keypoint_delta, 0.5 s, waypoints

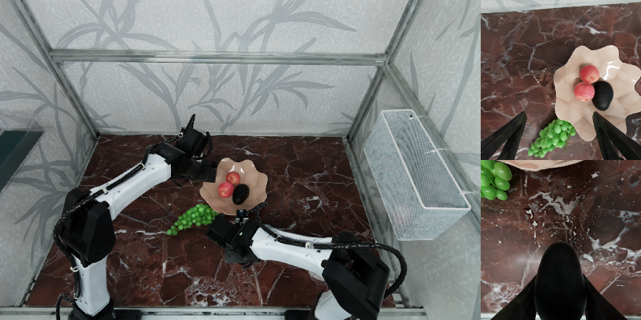R 19 837 304, 0 96 28, 100 -1 4, 54. L -127 749 542, 14 88 46, 99 -8 -15, 93. Camera 902, 1 78 63, 100 -1 0

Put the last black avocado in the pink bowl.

R466444637494501482478502511 L428487450504512465495522454
